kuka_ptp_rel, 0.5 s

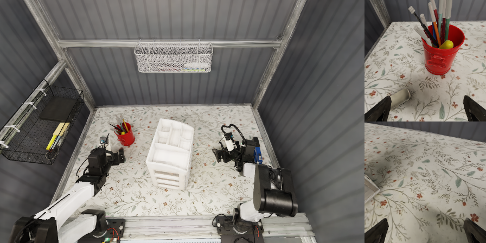R joints -12 86 26 23 -34 -19, 359 -275 71, 75 43 -50, 46 -88 -7, 97. L joints -7 60 21 11 -12 -3, 327 302 117, 87 11 -49, 9 -99 -6, 97. Camera -118 -56 886, 63 -1 -77, -2 -100 -1

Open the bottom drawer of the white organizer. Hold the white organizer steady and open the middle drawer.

R: PTP_REL {A1 -1.75, A2 1.27, A3 3.19, A4 -8.20, A5 -8.60, A6 -10.79}
L: PTP_REL {A1 -3.70, A2 -8.42, A3 9.68, A4 -16.74, A5 -2.72, A6 -2.87}
